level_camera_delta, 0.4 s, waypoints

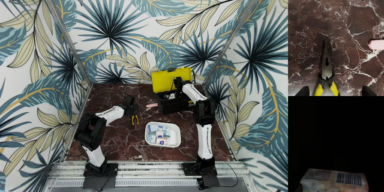R 277 813 600, -1 99 15, -11 -15 98, 72. L -67 808 498, 23 84 49, 93 -34 15, 68. Camera 880, 1 78 63, 100 -2 0

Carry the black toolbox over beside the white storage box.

R504421473497501500505 L500501500500500499501
